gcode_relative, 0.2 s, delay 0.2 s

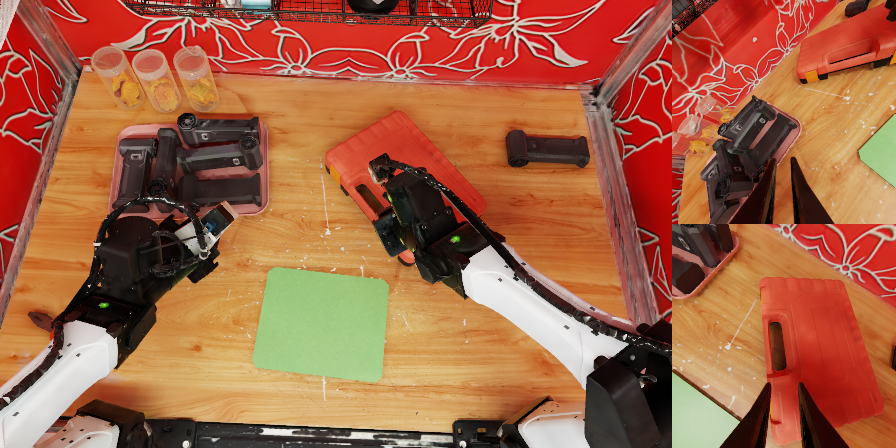R 358 -112 114, 64 17 -75, 46 -87 19, 29. L 328 180 128, 78 -42 -47, -62 -65 -44, 17. Camera -2 -4 852, 41 -1 -91, 0 -100 2

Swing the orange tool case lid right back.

T1 G91 G1 X-0.1 Y5.7 Z-0.7 A-0.4 B0.5 C0.6 S27.9
T2 G91 G1 X-3.6 Y-26.3 Z-2.9 A9.1 B2.5 C-10.4 S3.4
